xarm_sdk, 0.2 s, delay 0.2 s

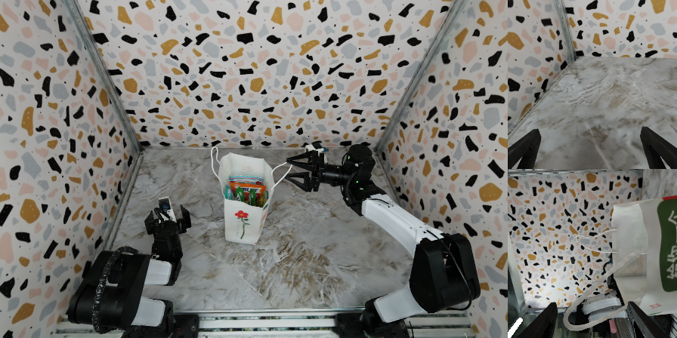R 351 -60 329, 20 98 -3, -6 -2 -100, 66. L 336 338 122, 92 32 -21, 31 -95 -10, 93. Camera -126 62 895, 64 -2 -76, -1 -100 2
right.set_servo_cartesian([350.5, -60.3, 329.1, -91.6, 3.3, -11.5])
right.set_gripper_position(608)
left.set_servo_cartesian([335.7, 338.3, 122.3, -154.7, -76.4, -6.7])
left.set_gripper_position(850)

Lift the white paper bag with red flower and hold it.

right.set_servo_cartesian([366.5, -29.8, 340.7, -90.7, 1.3, -13.6])
right.set_gripper_position(605)
